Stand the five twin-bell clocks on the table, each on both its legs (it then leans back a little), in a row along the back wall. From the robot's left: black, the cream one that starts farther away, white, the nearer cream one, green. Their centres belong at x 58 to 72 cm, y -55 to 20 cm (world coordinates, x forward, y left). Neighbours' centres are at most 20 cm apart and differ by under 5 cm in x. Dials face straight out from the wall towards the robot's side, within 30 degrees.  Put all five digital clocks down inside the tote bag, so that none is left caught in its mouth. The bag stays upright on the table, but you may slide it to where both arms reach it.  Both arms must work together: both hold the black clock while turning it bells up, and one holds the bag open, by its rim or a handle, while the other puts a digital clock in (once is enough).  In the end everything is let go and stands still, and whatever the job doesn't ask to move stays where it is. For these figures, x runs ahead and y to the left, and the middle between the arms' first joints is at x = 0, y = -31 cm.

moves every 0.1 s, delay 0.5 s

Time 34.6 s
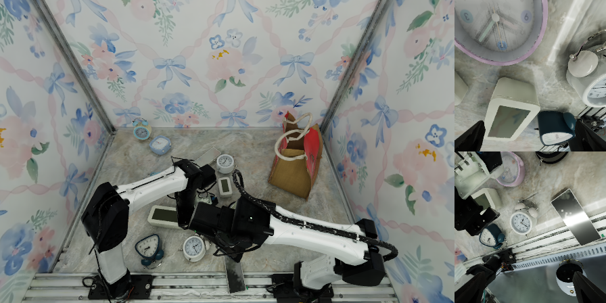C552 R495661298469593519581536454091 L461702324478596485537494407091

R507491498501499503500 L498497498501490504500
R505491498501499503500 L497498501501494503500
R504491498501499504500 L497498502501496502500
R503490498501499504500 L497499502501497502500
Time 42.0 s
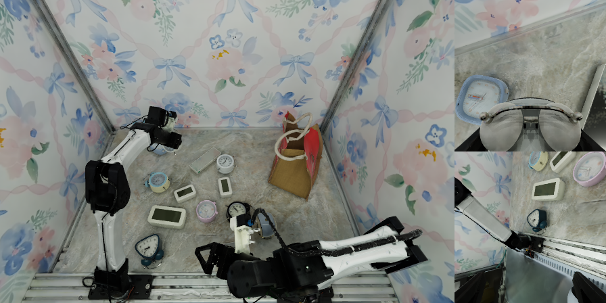C552 R487656287427557539564577507091 L433693425515577561596504472076

L511480530515501495490
L509478520513501495490
L508477517513501495490
L508480517514501495490
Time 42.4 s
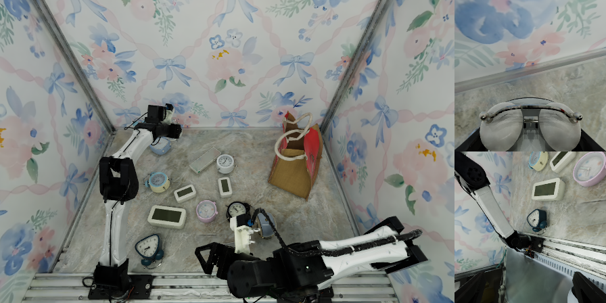C552 R487656287427557539564577507091 L431699443517567572597501476076

L508490516514501496490
L508497514513501496490
L508493516513501496490
L507496513510501497490
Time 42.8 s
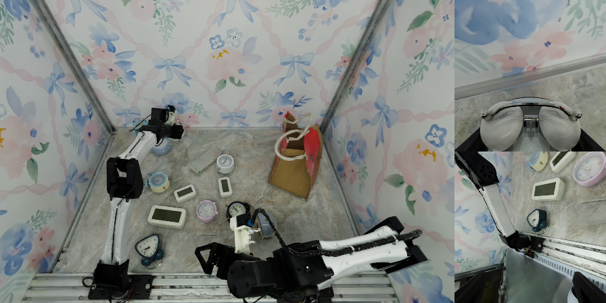C552 R487656287427557539564577507091 L432704447518566573597500477076

L507501509507501497490
L506506508507501497490
L506506507506501497490
L506506506504501498490
